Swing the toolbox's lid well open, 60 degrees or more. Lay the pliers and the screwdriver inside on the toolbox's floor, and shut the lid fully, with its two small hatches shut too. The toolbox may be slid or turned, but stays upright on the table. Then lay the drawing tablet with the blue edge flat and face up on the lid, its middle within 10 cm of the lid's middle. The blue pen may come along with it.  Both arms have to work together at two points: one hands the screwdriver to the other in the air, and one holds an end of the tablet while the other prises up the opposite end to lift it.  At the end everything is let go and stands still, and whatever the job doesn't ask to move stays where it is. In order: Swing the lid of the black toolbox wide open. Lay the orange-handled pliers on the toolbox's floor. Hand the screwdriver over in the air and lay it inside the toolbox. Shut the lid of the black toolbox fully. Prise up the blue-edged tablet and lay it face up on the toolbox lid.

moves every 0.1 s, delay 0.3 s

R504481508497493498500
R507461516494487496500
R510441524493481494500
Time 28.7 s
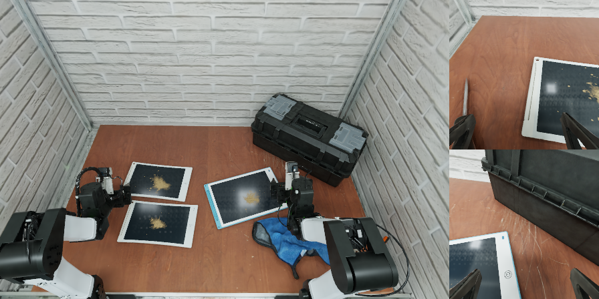C551 R558699379503541591599488502094 L402707377492549587600504507094

R507432525492477493500
R502446517486474492500
R499460511481472492500
R499468509479472492500
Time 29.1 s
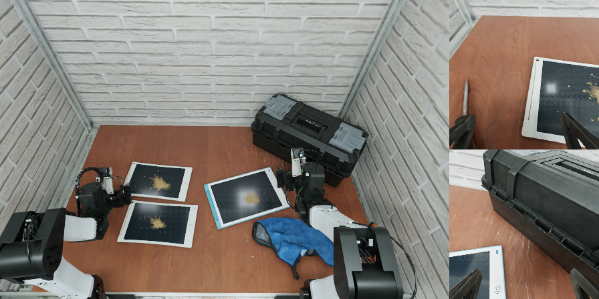C551 R562684387497542591598485510094 L402707377492549587600504507094

R500473508478472492500
R501485509479472493500
R502494510481472493500
R503516513483473494500
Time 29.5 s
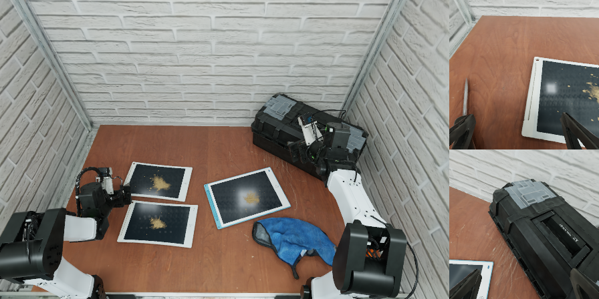C551 R566661398482549585592477532094 L402707377492549587600504507094

R503529512485474495500
R501532508488478497500
R500526505491482498500
R499517503495485499500
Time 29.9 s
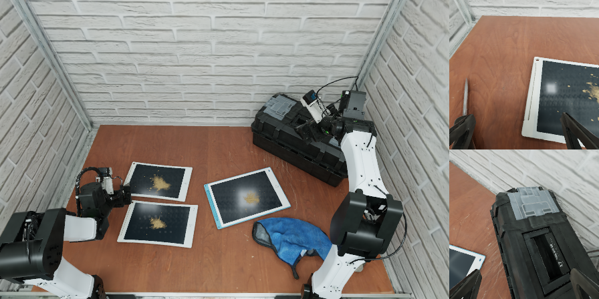C551 R571655408469561573579474555094 L402707377492549587600504507094

R499510504497487499500
R499509503498489500500
R500510502497491501500
R499510500497492501500
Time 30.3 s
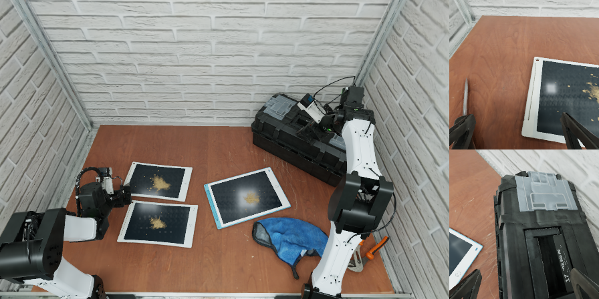C551 R573664413462568562568475569094 L402707377492549587600504507094

R499509501497493502500
R499508501497494502500
R500508501497494502500
R500507500497495502500
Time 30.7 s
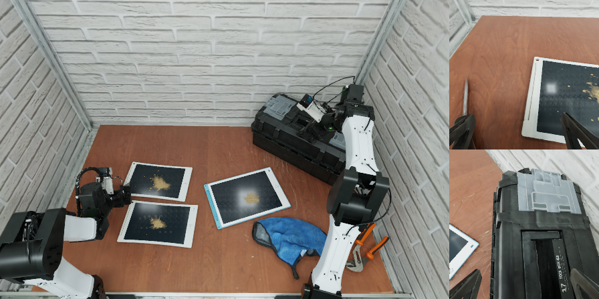C551 R574666415459569559563474574094 L402707377492549587600504507094

R499506497497496502500
R498505495497497503500
R497503495498497503500
R497503496498498503500
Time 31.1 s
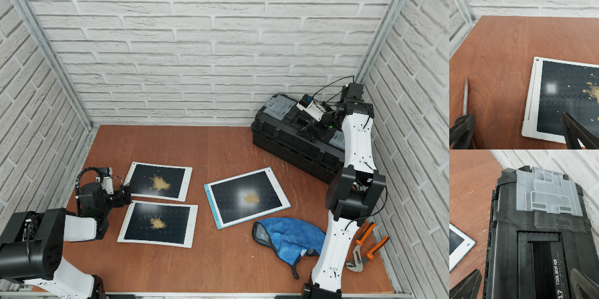C551 R575667417458570557559474576094 L402707377492549587600504507094

R498503496498498503500
R498502497498499503500
R499502498
hold
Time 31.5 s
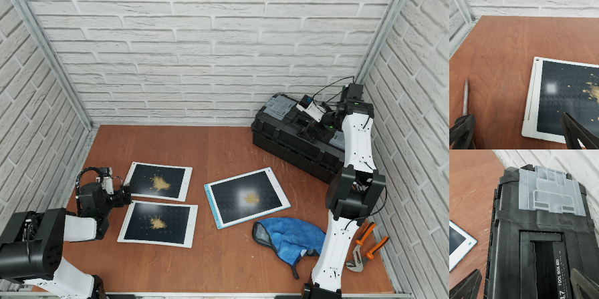C551 R574668417457570556558474577094 L402707377492549587600504507094

hold
hold
hold
hold
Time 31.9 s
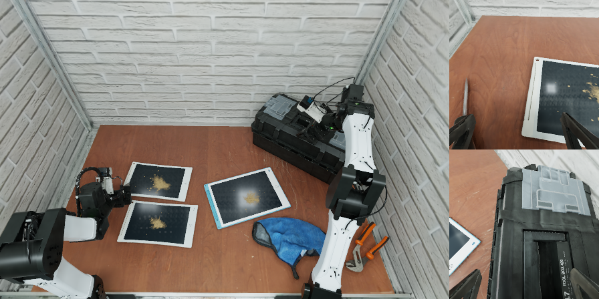C551 R574668416455570555558477578094 L402707377492549587600504507094

R500511500
R500522500500502500500
R498527502
R495516506503501498500
R494499513508501497500
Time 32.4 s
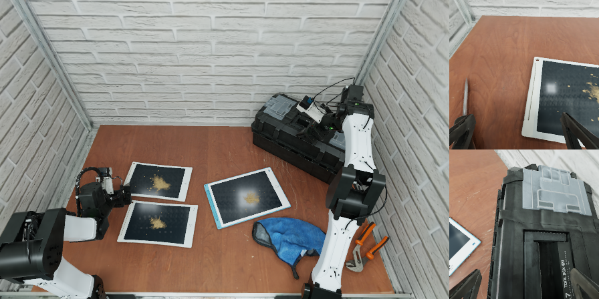C551 R574671416454571554558479578094 L402707377492549587600504507094

R493501514507502497500
R493500509505501497484
R493498504503501498484
R494498499500502498491
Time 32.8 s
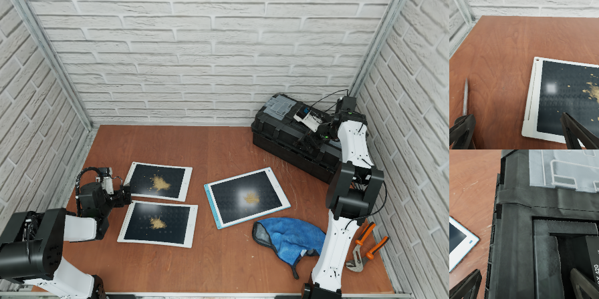C551 R574681417453571553559481578094 L402707377492549587600504507094

R495499497
R495499497
R495499497
R496499497
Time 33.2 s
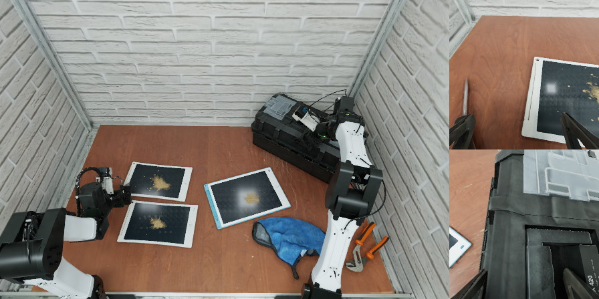C551 R573682420454569556559477578079 L402707377492549587600504507094

R497499498
R499498498
R500498498
R501499497500500500460
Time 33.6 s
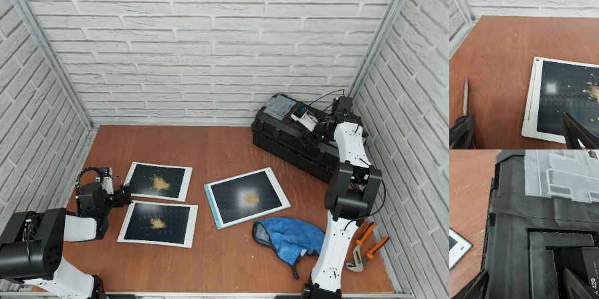C551 R572682419455570556559476577079 L402707377492549587600504507094

R501499497500500500460
R503501500500500499460
R505503502501500499460
R505503502501500499460
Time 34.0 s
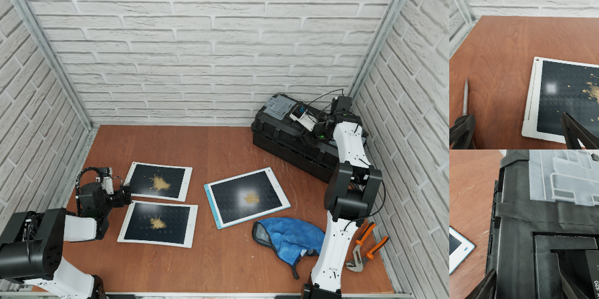C551 R571681418455570555560477577060 L402707377492549587600504507094

R504502502
R500494492502501498490
R498485483504502496490
R496479476505504495490
R495473473505506495490
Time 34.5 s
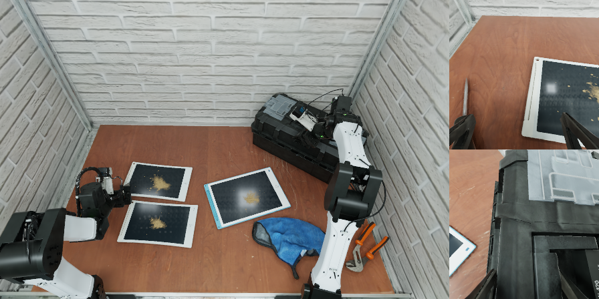C551 R571680418455570556560477577060 L402707377492549587600504507094

R496472479505511496490
R496471488507515496490
R496471497509519495490
R498471504510523495490
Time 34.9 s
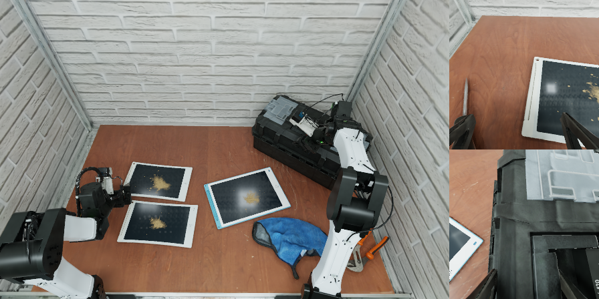C551 R570680411460571558562475574059 L402707377492549587600504507094

R501471509511526495490
R505471514511528494490
R512472518511531493490
R518472521512533492490
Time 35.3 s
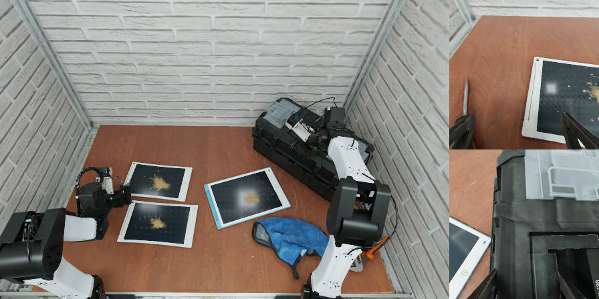C551 R566679405470573562571474565058 L402707377492549587600504507094

R524473522512535491490
R527474522512536491490
R529475521511537491490
R530475522511537490490
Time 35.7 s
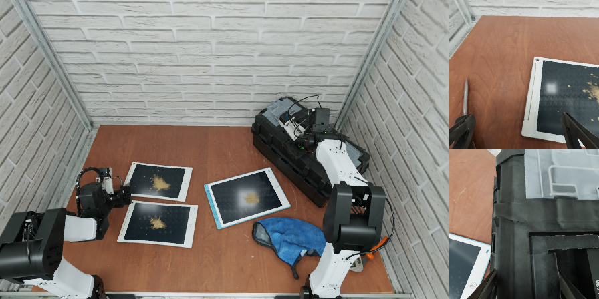C551 R561679406484574565581473551057 L402707377492549587600504507094

R530476522512535488490
R529476521512532486490
R525477517512526482490
R521478515512521478490
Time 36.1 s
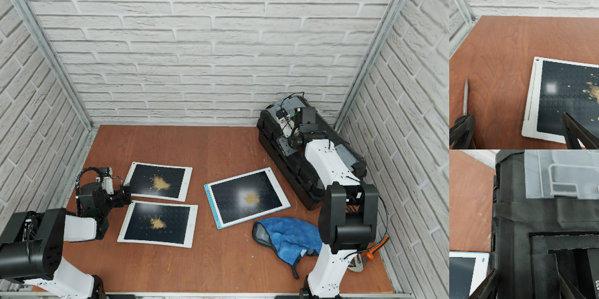C551 R560678408502574568589468532057 L402707377492549587600504507094

R518479513512516475490
R517479512512513473490
R515480510512510471490
R513481510511508470490
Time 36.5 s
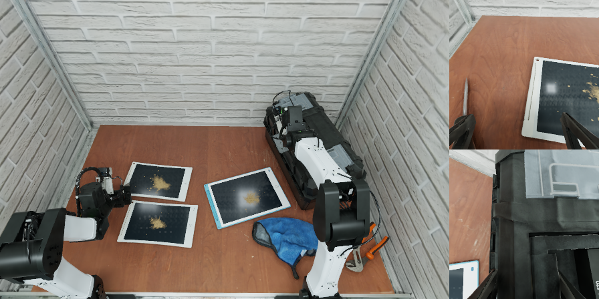C551 R560678410520570569588456518057 L402707377492549587600504507094

R513483509511507469490
R513484510510506468490
R513487510510505467490
R512489510509505467490
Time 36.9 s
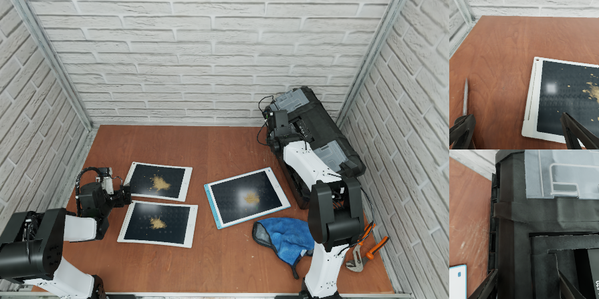C551 R557677410535561571578439514057 L402707377492549587600504507094

R511491509509505466490
R510493508508504467490
R510495508507504467490
R510497507506504469490
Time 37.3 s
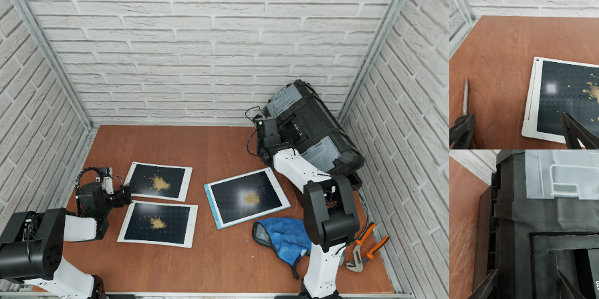C551 R556677411547545575559420511057 L402707377492549587600504507094

R511498508505504471490
R512500507505503473490
R513502506504503474490
R513503506503503475490
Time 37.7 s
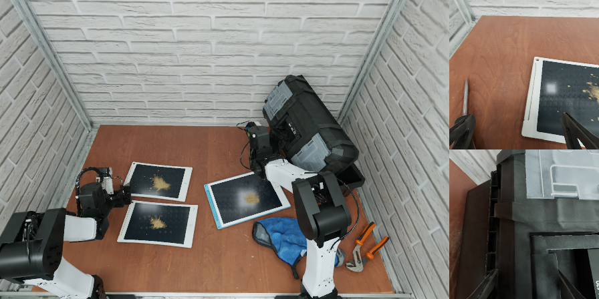C551 R555678413556526578535407505057 L402707377492549587600504507094

R514505506502503476490
R515506506502503477490
R514504504500503482490
R515505504500502483490
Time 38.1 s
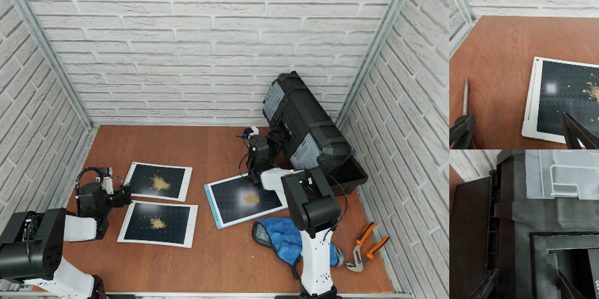C551 R556680415560509580514401500057 L402707377492549587600504507094

R515506504499502484490
R516507504499502484490
R516508504499502484490
R515509505498502483490
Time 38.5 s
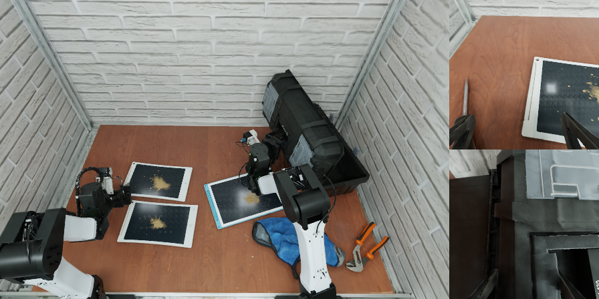C551 R556682416560497580499400497057 L402707377492549587600504507094

R515509505498502483490
R515508505497503487490
R514506505497503490490
R514505505496503493490
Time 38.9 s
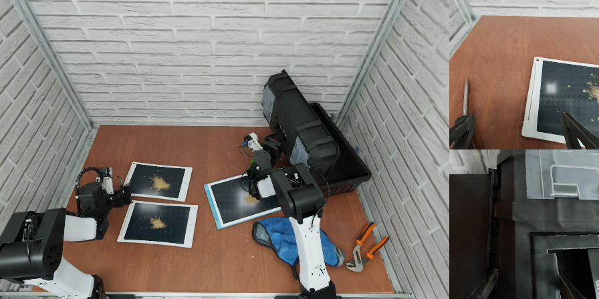C551 R557683416559487580487401494057 L402707377492549587600504507094

R513505504496504494490
R513505504496504494490
R513505504496504494490
R512504503495504495490
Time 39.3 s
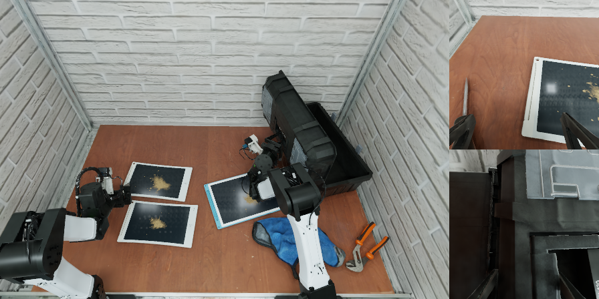C551 R557684417558483580482402492057 L402707377492549587600504507094

R509504502495503496490
R505503500496503497490
R502503500496502497490
R501503499496502498490
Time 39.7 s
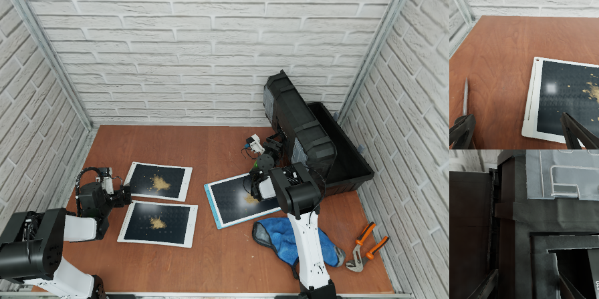C551 R559684418558482579480402492057 L402707377492549587600504507094

R500502499497502498490
R501502499498502499490
hold
hold
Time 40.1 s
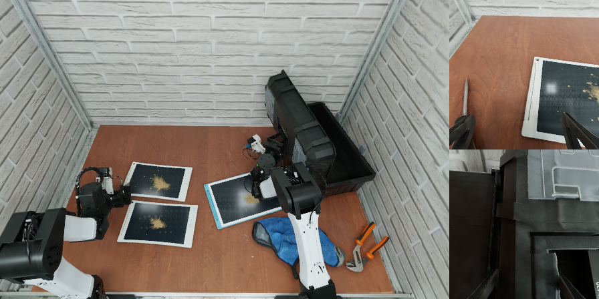C551 R560684418558482579478403494056 L402707377492549587600504507094

hold
hold
hold
hold
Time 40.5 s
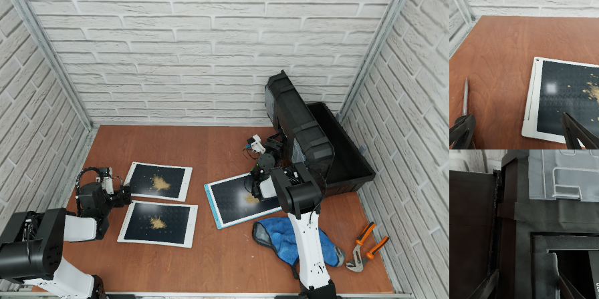C551 R560685418558483579477403495056 L402707377492549587600504507094

hold
hold
hold
hold
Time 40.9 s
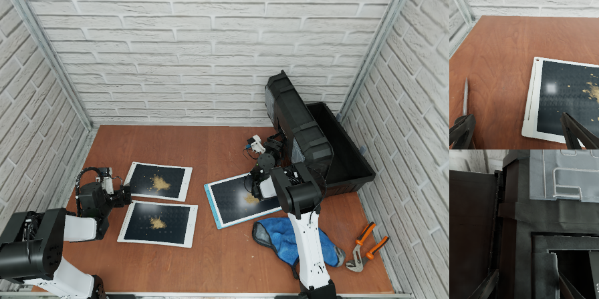C551 R560685418558483579477403496056 L402707377492549587600504507094

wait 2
R497501498501500502525
R494503497501499504525
R491504496502499506522
R486498498509494510500
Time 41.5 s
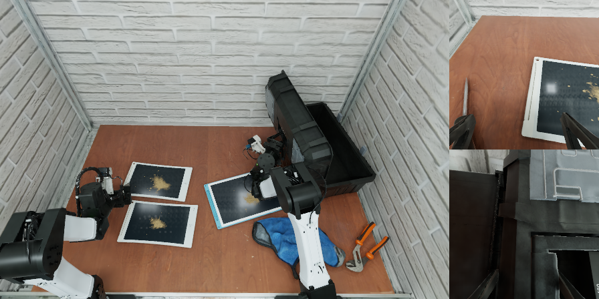C551 R560685418559483579476403498057 L402707377492549587600504507094

R476498490511493514500
R466497483512492517500
R465495484513491517500
R459497480512491518500
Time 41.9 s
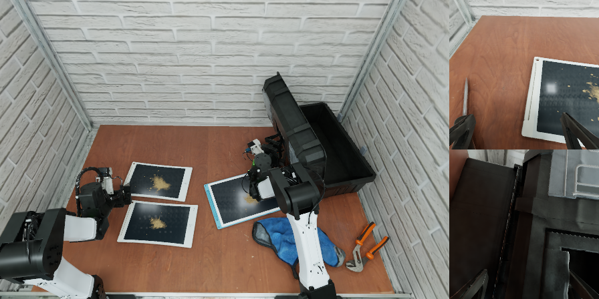C551 R560689416564489576472404510080 L402707377492549587600504507094

R455498480512490519500
R458497484511489517500
R463493478512487521513
R470488472514486525513
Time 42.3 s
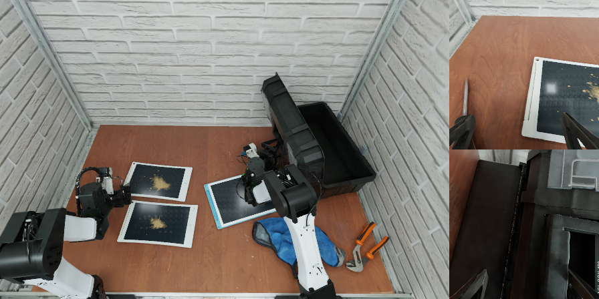C551 R555691409568493573479403510081 L402707377492549587600504507094

R473481470516486529507
R470475470520485533500
R467479470520485535500
R469487470517485534500
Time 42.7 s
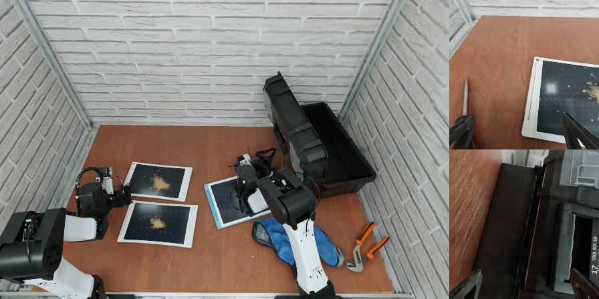C551 R550695398568502574485402516093 L402707377492549587600504507094

R470491469515486535500
R472493467514486536500
R473495469514487536500
R477497467513489537500
